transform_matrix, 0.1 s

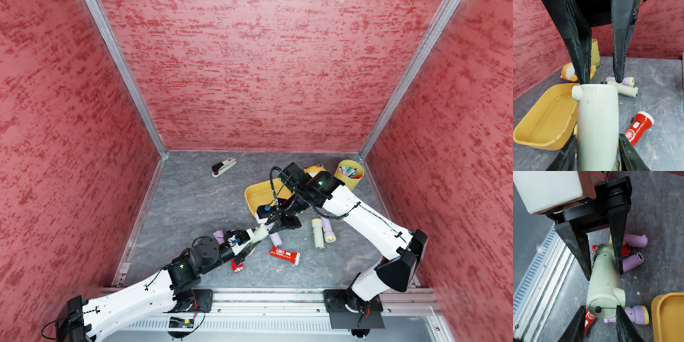R 174 3 253, -23 59 -77, 93 36 0, 24. L 158 53 207, 52 -83 -20, -85 -49 -19, 36. Camera -114 61 901, 63 -2 -78, 0 -100 2
right matrix: -0.272 0.935 -0.229 0.174 0.724 0.356 0.591 0.003 0.634 -0.005 -0.774 0.253; gripper: 0.024
left matrix: -0.061 -0.850 0.523 0.158 -0.275 -0.490 -0.827 0.053 0.959 -0.195 -0.204 0.207; gripper: 0.036

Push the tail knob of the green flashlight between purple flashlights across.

right matrix: -0.278 0.930 -0.241 0.170 0.714 0.368 0.596 0.004 0.643 -0.006 -0.766 0.253; gripper: 0.023
left matrix: -0.064 -0.849 0.525 0.158 -0.269 -0.492 -0.828 0.052 0.961 -0.194 -0.197 0.209; gripper: 0.000
